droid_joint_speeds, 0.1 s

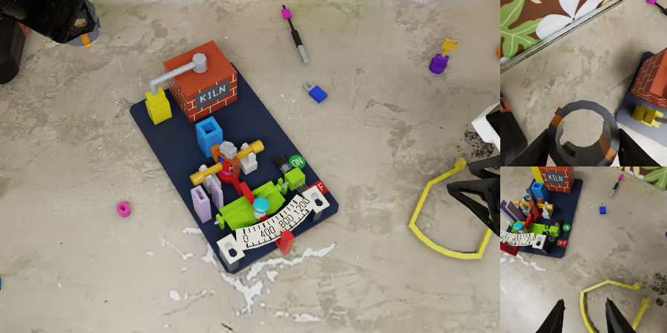R joints -14 57 49 -48 -36 -42, 260 -259 184, 56 47 -68, 64 -77 -1, 42. L joints -1 127 124 -56 19 28, 540 251 168, 47 -31 -83, -55 -84 0, 62. Camera 11 17 709, 46 -3 -89, -3 -100 2

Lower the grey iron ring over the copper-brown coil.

[0.00, 0.00, 0.00, 0.00, 0.00, 0.00, 0.56, -0.40, -0.12, -0.08, -0.06, -0.37, -0.61, 0.77]
